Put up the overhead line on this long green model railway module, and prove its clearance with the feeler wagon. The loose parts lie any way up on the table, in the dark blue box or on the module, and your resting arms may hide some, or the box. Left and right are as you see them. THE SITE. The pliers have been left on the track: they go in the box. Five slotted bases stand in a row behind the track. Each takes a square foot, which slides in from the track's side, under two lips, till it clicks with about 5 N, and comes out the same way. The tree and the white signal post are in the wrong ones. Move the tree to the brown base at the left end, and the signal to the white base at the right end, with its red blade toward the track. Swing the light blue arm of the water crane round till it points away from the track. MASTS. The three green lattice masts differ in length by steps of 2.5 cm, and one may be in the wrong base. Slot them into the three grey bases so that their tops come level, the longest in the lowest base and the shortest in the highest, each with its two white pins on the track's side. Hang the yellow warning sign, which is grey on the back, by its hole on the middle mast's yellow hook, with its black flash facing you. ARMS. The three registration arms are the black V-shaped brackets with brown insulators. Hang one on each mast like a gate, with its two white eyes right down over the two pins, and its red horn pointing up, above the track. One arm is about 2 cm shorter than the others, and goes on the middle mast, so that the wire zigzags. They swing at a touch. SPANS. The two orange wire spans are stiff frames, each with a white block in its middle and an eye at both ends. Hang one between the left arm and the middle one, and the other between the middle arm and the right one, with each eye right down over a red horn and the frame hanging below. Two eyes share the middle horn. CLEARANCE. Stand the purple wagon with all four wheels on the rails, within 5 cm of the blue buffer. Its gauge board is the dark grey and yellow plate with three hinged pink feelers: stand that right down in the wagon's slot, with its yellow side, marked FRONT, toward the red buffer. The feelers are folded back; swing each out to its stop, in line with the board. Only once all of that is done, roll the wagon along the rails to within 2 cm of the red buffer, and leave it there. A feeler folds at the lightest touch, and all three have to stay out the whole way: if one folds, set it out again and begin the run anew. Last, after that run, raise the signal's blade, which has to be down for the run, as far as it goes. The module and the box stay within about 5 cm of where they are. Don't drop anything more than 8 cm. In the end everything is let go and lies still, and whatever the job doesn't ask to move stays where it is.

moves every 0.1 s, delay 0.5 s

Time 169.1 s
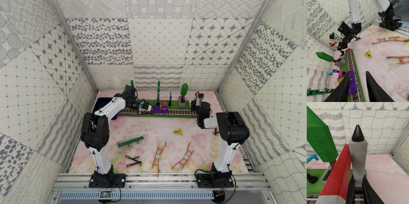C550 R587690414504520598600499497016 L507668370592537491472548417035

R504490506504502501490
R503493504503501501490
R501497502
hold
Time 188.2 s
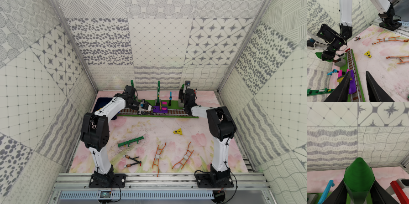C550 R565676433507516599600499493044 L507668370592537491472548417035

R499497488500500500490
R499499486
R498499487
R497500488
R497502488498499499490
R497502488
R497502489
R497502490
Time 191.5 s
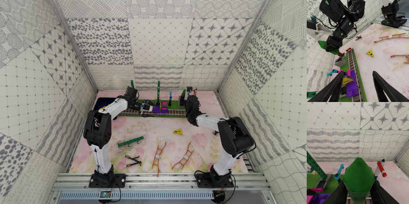C550 R562669409503518598600498497044 L509673374593535491473550418066

R470468477516479498490
R466471472517476497490
R463472471517474497490
R463472473518473497490
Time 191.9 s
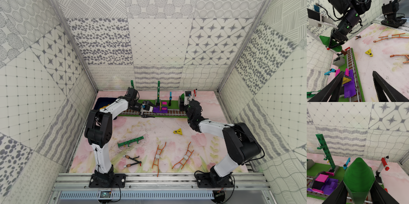C550 R557669400489517598599494512044 L510675374593535490473548417066

R463473473518473496490
R463475473518472496490
R462476473518472496490
R462479474518472497490
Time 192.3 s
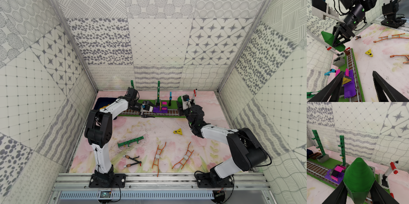C550 R550667393473513595595489528044 L510675374593535490473548417066

R463482474518472497490
R463488476517472496490
R463495478516472495490
R473496485513479497490
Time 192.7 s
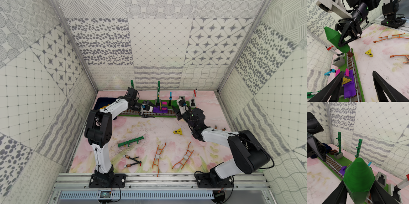C550 R540666384450508586584482551044 L510675374593535490473548417066

R475494489513481498490
R476490493514482499490
R476490495514483499490
R482489498512487500490
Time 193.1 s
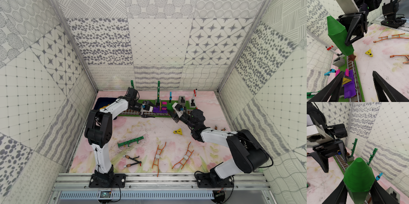C550 R528665376427502568565471570044 L510675374593535490473548417066

R485489498511488501490
R487490500511489501490
R487492501510490501490
R488493501509491501490
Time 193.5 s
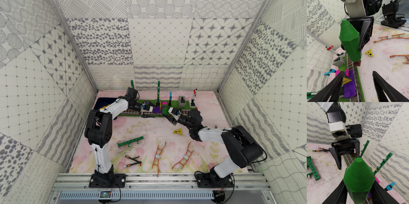C550 R521668371415503553549465580044 L510675374593535490473548417066

R489493501509492502490
R488493501509492502490
R489493502509492502490
R491492503508494502490
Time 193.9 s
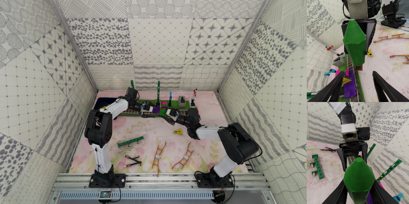C550 R517669369410503544539460583044 L510675374593535490473548417066

R494490504508495502490
R496489505507497502490
R496490505507498503490
R497491506506499503490
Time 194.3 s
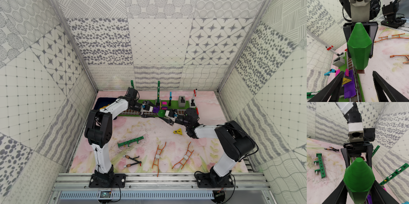C550 R514671368407503537533458585044 L510675374593535490473548417066

R497491506506499503490
R498492505505499502490
R499493504504499501490
R501496502
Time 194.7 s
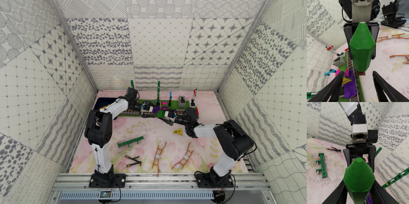C550 R513671368406503534529456585044 L510675374593535490473548417066

hold
R501503501
R500503501
R500503501
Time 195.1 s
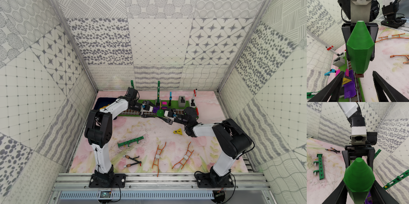C550 R512669369405500533529453584044 L510675374593535490473548417066

hold
hold
hold
L507502498
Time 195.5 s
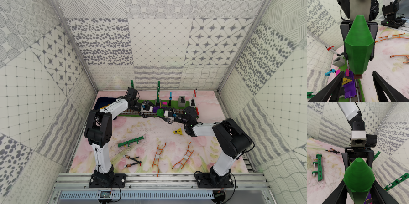C550 R512668368405498532528452583044 L510675374593535490473548417066

L512505497501499499500
L512505497
L511508498
L509505500
L508504501501497500500
L506506500
L505506501500497502500
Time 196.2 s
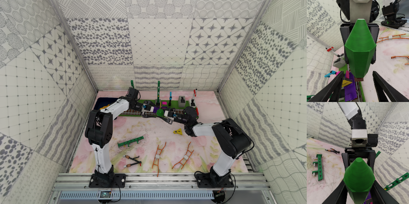C550 R512668369405499532528452583044 L512675373593534489473549417066

L505506502501497502500
L506507502501497502500
L506508501501497502500
L503509501500497502500
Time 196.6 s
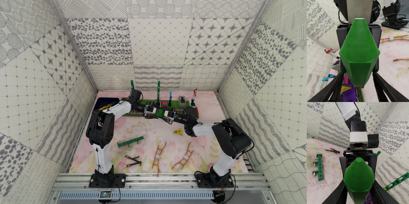C550 R512668369405499532528452583044 L515676372594533489473550417066

L500509501499497502500
L498508502499497502500
L498508502499497502500
L498508502499497502500
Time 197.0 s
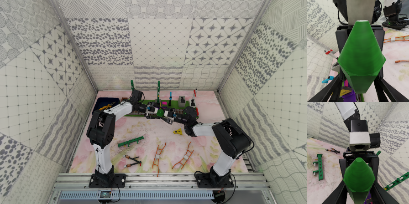C550 R512669369405499532528452583044 L518676372594532489473550418066

L498509501499497502500
L498507501500498502500
L498504501
L499500502
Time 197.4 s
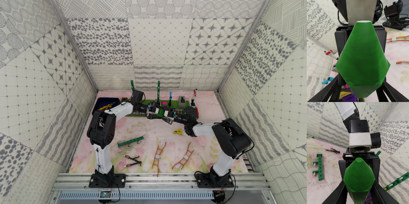C550 R512669369405499532528452583044 L519676372594532489474551418066

hold
hold
L499499500500500500460
L500499500500500500460
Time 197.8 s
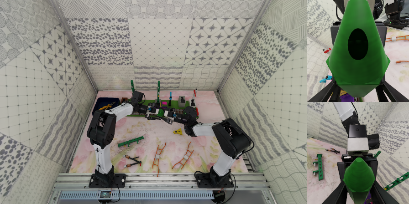C550 R512669369405499532528452583044 L519678372594533491474549417066

L500499500500500500460
L500498500500500500460
L500499500500500500460
L500499500500500500460
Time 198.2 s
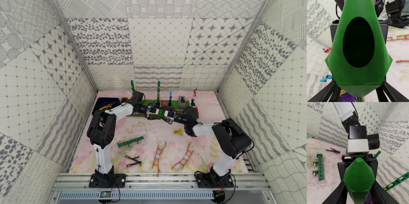C550 R512669369405499532528452583044 L519679372594534491474549417066

hold
hold
hold
hold
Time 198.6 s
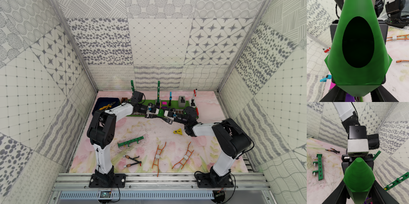C550 R512669369405499532528452583044 L519679372594534491474549417043

R500500500500500500524
R500500500500500501524
R500500500500500500522
hold
L500498500
L500498500
L500498500
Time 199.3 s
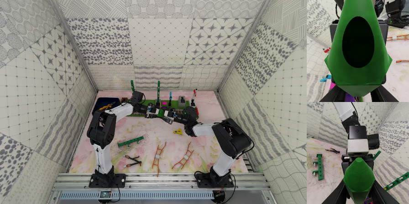C550 R512669369405499532528452583044 L519679372594534491474549417043

L501498499
R506501499 L501498499
R512500498 L500498500
R524501494 L500498500
R533501489
R526499486 L489496509499493498490
R513494488502498501500 L477494518497485497490
R503494490503497501500 L469491521496479495490
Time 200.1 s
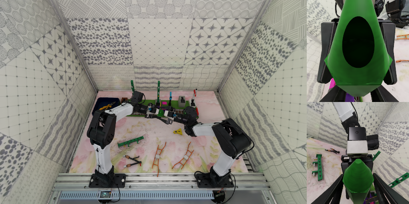C550 R512668369405499532528452583066 L519679372593534491474549417043

R501497491 L463485526497475494490
R501498492 L464479528498474492490
R501498492 L466478528499474491490
R501498494 L466481528498473491490
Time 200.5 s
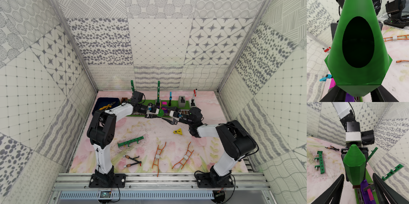C550 R521670369406500534530453583066 L518679373594534493476548415043

R501496496 L465484529498473492490
R500497498 L464485529498472492490
L462485530499472492490
L461487529499472492490
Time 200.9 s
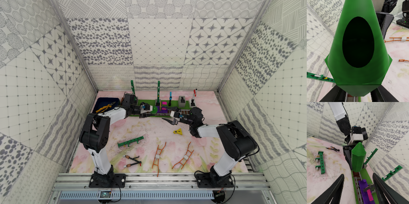C550 R521669368406499533529452583066 L507678378595530512498542409043

L460487529499471492490
L460488529499471492490
L459488528499471492490
L458488529500471492490
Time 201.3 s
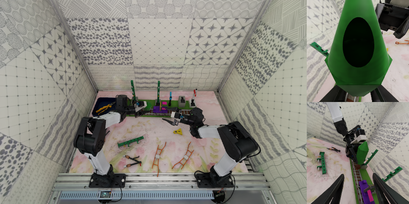C550 R521668367405498532529451583066 L498676384591526531520536409043

L457489528500471492490
L456490527500470492490
L455491527500470492490
L454493526500470492490
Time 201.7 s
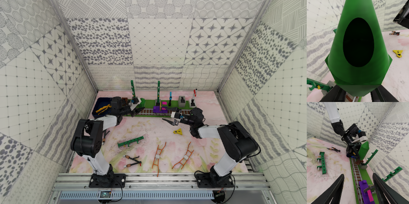C550 R521668366405498532529451582066 L485677392581524554548528417043

L453494526499470493490
L453498526499470493490
L453502526498469493490
L452505528498469493490
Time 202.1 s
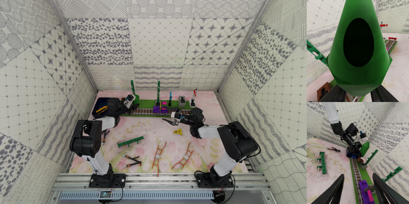C550 R521668366405498532529451582066 L474677400566523572569520430043

L451509529498469492490
L450508530499469493490
L452503528500471493490
L461497523503476495490
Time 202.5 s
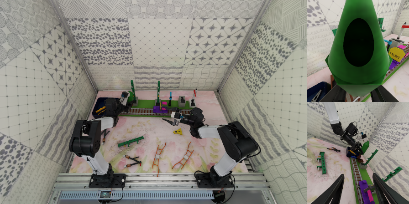C550 R521668366405498532529451582066 L463677406547523585585512449043

L470497523504482497490
L478501522504487498490
L483502523505490499490
L485500520505491499490
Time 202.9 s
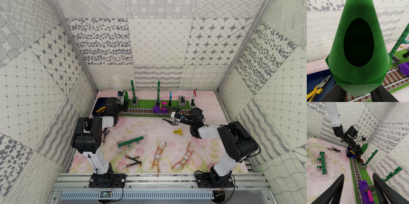C550 R521668366405498532529451582066 L451683412526529592596504472044

L486496518506492500490
L487493517507493500490
L488493516507494500490
L488494516506494500490
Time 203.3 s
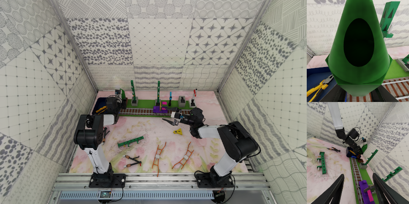C550 R521668366405498532529451582066 L445686417514530594599500485044

L488495515506494500490
L488494514506494500490
L489493511506495500490
L489492509506495500490
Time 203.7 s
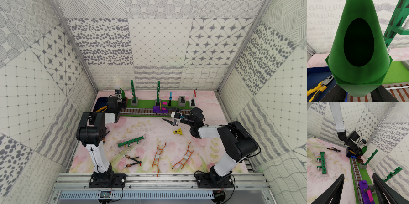C550 R521668366405498532529451582066 L444689420511531594599499489044

L490490508506495501490
L490490508506495501490
L490490508506495501490
L492491507505496500490
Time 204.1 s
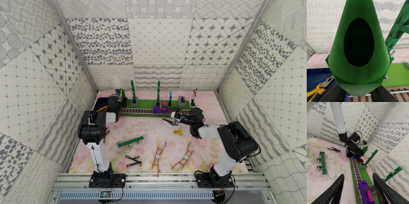C550 R521668366405498532529451582066 L443690422510531595599499490044

L493494505504497500490
L497496503
L499498501
hold
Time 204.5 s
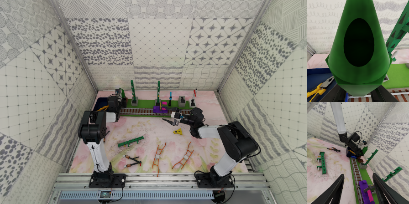C550 R521668366405498532529451582066 L443690423509530595600499491044

hold
hold
hold
hold
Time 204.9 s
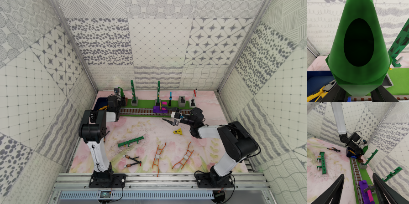C550 R521668366405498532529451582066 L441688424505526596600500494044

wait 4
L500509500498500500490
L499516500
L498518500
L499518500498499500490
L498514500
L498510500
L499507500
L499508500500500500490
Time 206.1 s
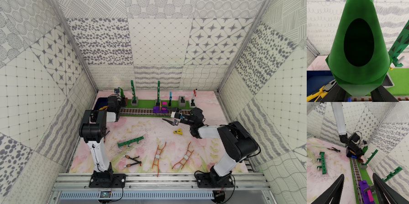C550 R521668366405498532529451582066 L440690425505527596600500495044

L499508500
L499510500
L499511500499500500490
L499507500
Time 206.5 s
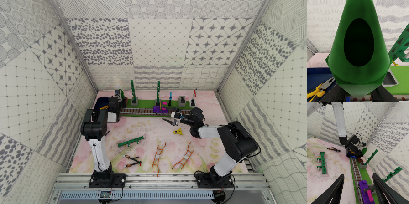C550 R521668366405498532529451582066 L440695425505528596600499495044

L499505499
L499506499
L499505499
L498506499
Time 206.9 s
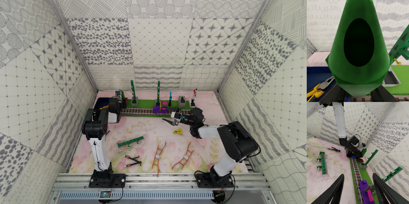C550 R521668366405498532529451583066 L440697425505529596600499495044

L498506499
L499505499
L499505499
L499505499
L499505499
L499505499
L499505498
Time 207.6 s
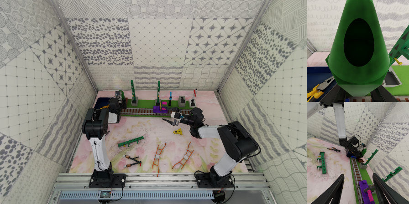C550 R521668366405498532529451583066 L440697426505528596600499495044

L499505498
L499507502
L499509505
L499509508
L500509509497500501490
L502509508497500500490
L504509507497500500490
L504509503496501500490
L504509503497501501490
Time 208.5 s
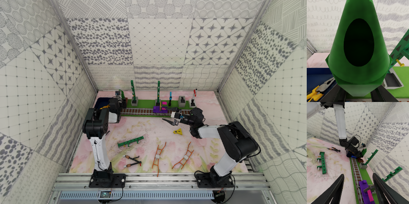C550 R521668366405498532529451583066 L440697427505527596600499495044

L504508504497500501490
L504506505498500501490
L504505506499500501490
L504505503
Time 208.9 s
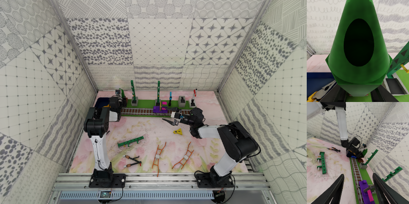C550 R521668366405498532529451583066 L440697430505526597600499495044

L504505501
L504505500
L504505500
L504505500
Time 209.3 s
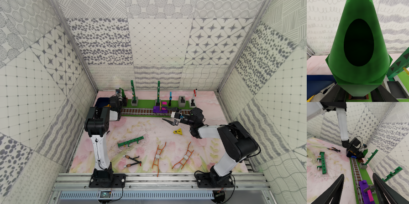C550 R521668366405498532529451583066 L440697432505525597600499495044

L504505500
L502505500
L501505500
L500505499
L500505499
L500505499
L500505499
L500505499
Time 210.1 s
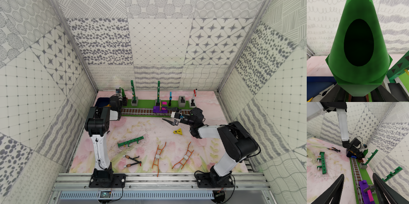C550 R521668366405498532529451583066 L440697433505525597600499495044

L500504499
L500504499
L500504499
L499504502
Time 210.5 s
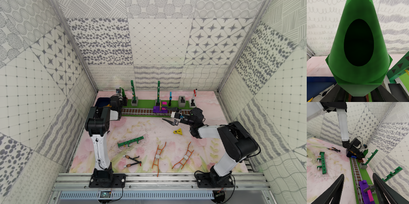C550 R521668366405498532529451583066 L440697433504525597600500496044

L498503505500500499490
L499502508501500499490
L501501509
L501500508502501499490
L500500507
L500499507
L500499508
L500499506
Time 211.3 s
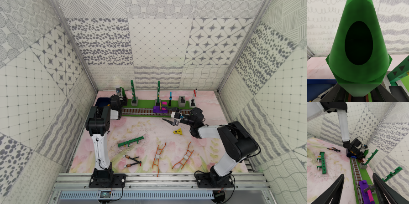C550 R521668366405498532529451583066 L440697434504525597600500496044

L500499503
L500499502
L500499502
L500499502
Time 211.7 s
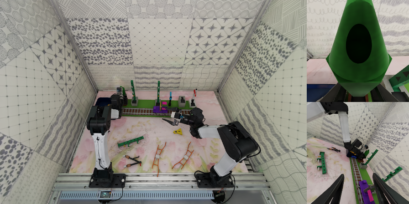C550 R521668366405498532529451583066 L441697437504524597600500496044

L500499502
L500499502
L500499502
L500499502
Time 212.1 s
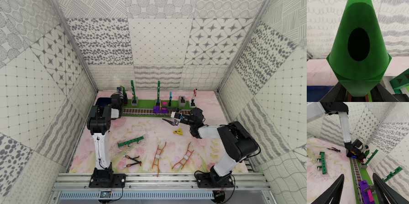C550 R521668366405498532529451583066 L441697438504524597600500495044

L500499502
L500499502
L500499502
L500499502
R498505503495506501500 L501498501500501499490
R495510506490512502500 L501497500498501500490
R495515509486517503500 L501498500498501500523
R496515512484521505500 L501498500499501500523
R501514516484524506500 L501495495499501500522
R504512519485526507500 L501482492503501499500
R504509520487527508500 L501467484506501499500
R504508520488528509500 L501460475506501499500
R505508520488529509500 L500449471508501499500
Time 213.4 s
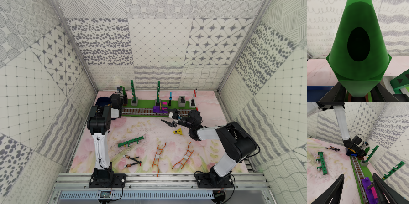C550 R519672367408502540535459584066 L441698437504526596600500496054

R506508520489529510500 L500441472510501499500
R508507520490530511464 L500441484512501499500
R508507520491530511464 L500447494513501499500
R507504521494531512480 L500457500512501499500
